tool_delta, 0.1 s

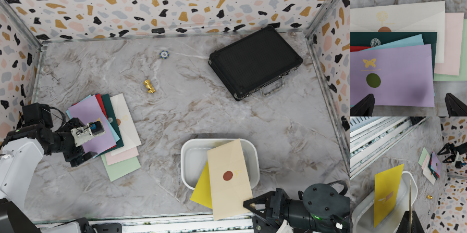R 177 612 21, -75 64 17, -57 -75 34, 1. L -278 757 221, 35 89 27, 41 12 -91, 85. Camera 828, 0 93 38, 100 0 0

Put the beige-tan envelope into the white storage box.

R499498502500500500499 L500500500500500499501
